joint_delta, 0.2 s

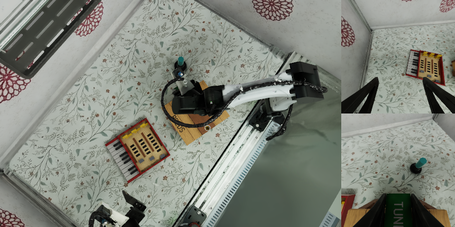R joints 41 97 65 -36 37 53, 347 -130 124, 66 -24 -71, -34 -94 1, 47. L joints 14 50 49 -41 14 13, 270 330 227, 76 -7 -64, -10 -100 -1, 89. Camera 219 106 985, 11 -15 -98, -81 -59 0

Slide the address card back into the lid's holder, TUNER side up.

R511496498491507513497 L500500500500500500501
